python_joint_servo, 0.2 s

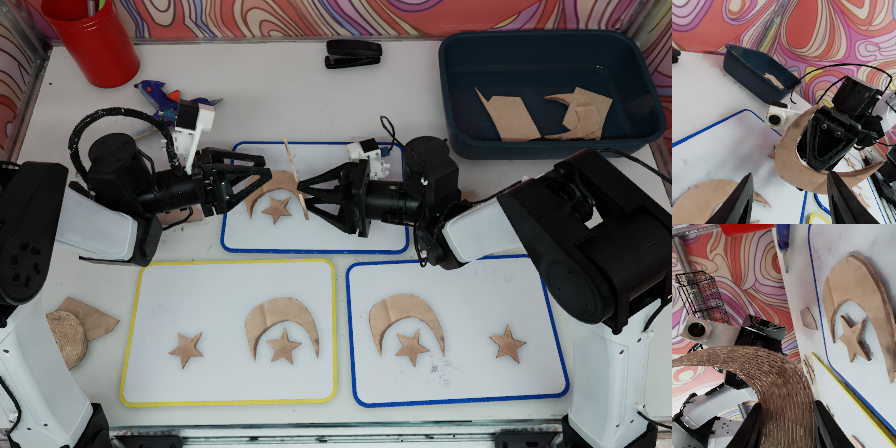R joints 29 123 51 57 -50 91, 351 39 87, 18 97 -16, -22 -12 -97, 37. L joints -6 118 42 69 68 -28, 378 111 115, 29 -96 -5, -78 -27 57, 53. Camera -11 -3 718, 45 0 -89, -1 -100 -1
right.servo_j([0.511, 2.143, 0.898, 0.995, -0.869, 1.587])
right.gripper.move(0.037)
left.servo_j([-0.110, 2.056, 0.727, 1.212, 1.181, -0.494])
left.gripper.move(0.053)

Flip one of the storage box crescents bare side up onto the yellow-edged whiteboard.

right.servo_j([0.535, 2.188, 0.915, 1.197, -0.858, 1.630])
right.gripper.move(0.027)
left.servo_j([-0.125, 2.085, 0.763, 1.328, 1.211, -0.536])
